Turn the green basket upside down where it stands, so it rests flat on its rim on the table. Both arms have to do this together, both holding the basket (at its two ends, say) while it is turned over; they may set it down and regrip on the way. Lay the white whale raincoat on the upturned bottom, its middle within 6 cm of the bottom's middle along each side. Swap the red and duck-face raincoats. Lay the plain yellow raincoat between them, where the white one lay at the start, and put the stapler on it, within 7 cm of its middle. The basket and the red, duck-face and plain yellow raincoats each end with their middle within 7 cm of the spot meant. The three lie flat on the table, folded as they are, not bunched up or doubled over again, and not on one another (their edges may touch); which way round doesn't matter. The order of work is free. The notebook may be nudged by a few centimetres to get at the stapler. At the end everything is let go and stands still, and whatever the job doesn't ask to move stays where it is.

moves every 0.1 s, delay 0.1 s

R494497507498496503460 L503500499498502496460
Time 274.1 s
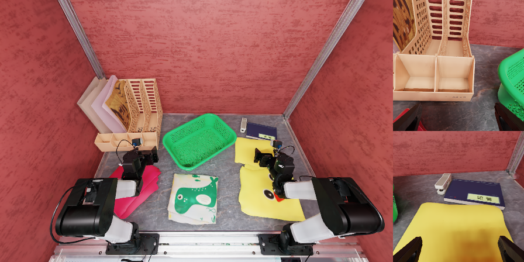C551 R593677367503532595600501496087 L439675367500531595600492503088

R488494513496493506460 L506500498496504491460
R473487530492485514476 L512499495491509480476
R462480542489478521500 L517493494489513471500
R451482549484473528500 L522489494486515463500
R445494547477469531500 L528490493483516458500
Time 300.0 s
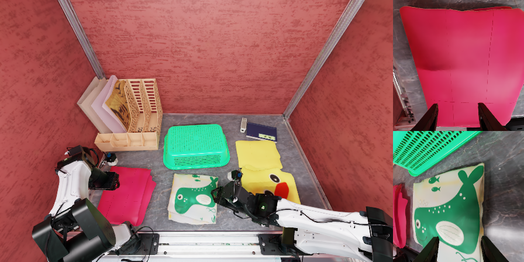C551 R526681310454576546582556489047 L416676317506599514600494494047

L590508504515494480500
L591507504513494477500
L591507504509495473500
L591506504506495470500
R501506500 L580511504502495471500
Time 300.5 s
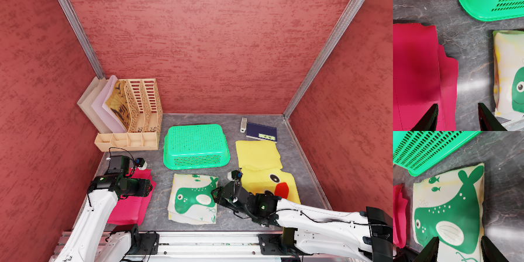C551 R526681310454576546582556489047 L452678316527591531596476487047

R501512500 L570514505500495473500
R502522499 L546522508499494480500
R503532499 L529528510500494485500
R503535498 L515528509500495491500
R501529500 L510525507502497494500
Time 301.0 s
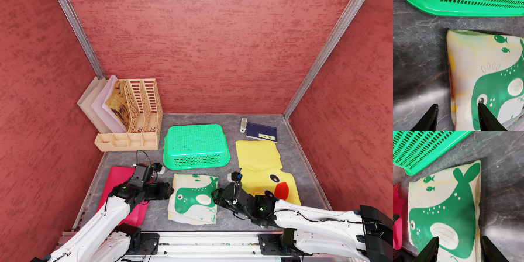C551 R527688310455577546583555489047 L472688315546583531588454491047

R498517501 L508515507503499495500
R498511501 L506511505502500496500
R499509500 L504507503501500497500
R501509500 L503507500
R503510499 L503507498
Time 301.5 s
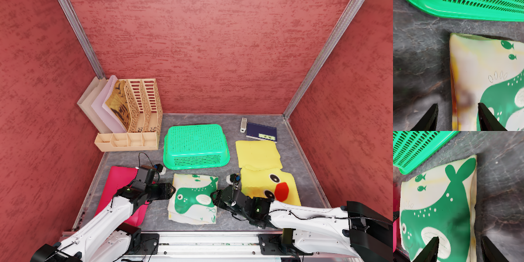C551 R526689310453575547581557490047 L474690318548581535587452490047

R504511498 L502508496
R504511498 L502508496
R504510498 L502509495
R502505500 L502507496
L501503498
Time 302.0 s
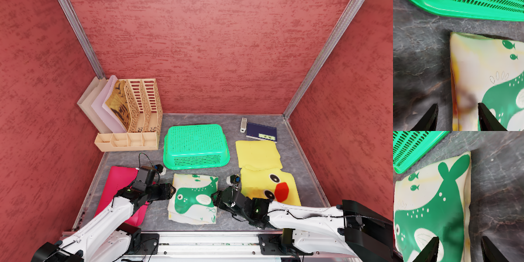C551 R527692310454576546582556489047 L474692317549581533587451491047

hold
hold
hold
hold
hold
R501502499500500499460 L500503499500500500460
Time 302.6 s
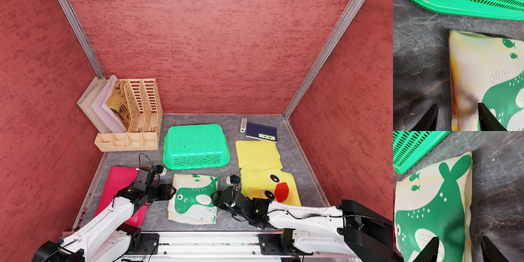C551 R526692310454575546582557490047 L474692317550580533586450491047

R501503499500500499460 L500504499500500500460
R501503500500500500473 L500504500500500500472
R501503499500500500491 L498505499500500502492
R501502499500500500492 L498505499499500502492
R500502499500499499492 L498504499499500502492
